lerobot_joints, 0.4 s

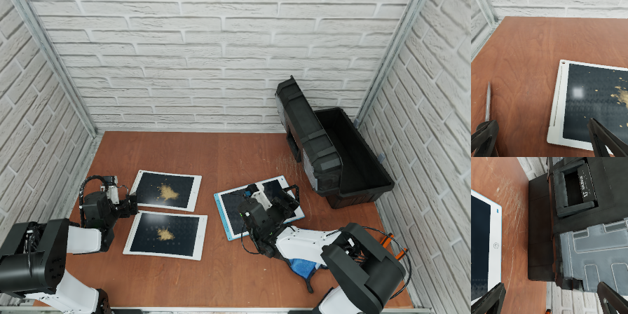R joints 42 89 34 14 72 -36, 331 -222 137, 81 -55 -20, 2 -32 95, 93. L joints 7 92 21 41 0 3, 377 345 56, 87 9 -48, 9 -100 -4, 93. Camera -122 -52 885, 63 0 -77, 0 -100 1
{"right_j1.pos": 42.5, "right_j2.pos": 88.5, "right_j3.pos": 34.3, "right_j4.pos": 13.8, "right_j5.pos": 72.3, "right_j6.pos": -35.8, "right_grip.pos": 99, "left_j1.pos": 7.3, "left_j2.pos": 91.6, "left_j3.pos": 21.3, "left_j4.pos": 41.4, "left_j5.pos": 0.2, "left_j6.pos": 3.1, "left_grip.pos": 100}

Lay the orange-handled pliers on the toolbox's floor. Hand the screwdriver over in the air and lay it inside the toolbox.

{"right_j1.pos": 46.0, "right_j2.pos": 73.4, "right_j3.pos": 32.1, "right_j4.pos": -14.9, "right_j5.pos": 66.6, "right_j6.pos": 0.4, "right_grip.pos": 100, "left_j1.pos": 7.3, "left_j2.pos": 91.6, "left_j3.pos": 21.3, "left_j4.pos": 41.4, "left_j5.pos": 0.2, "left_j6.pos": 3.1, "left_grip.pos": 100}
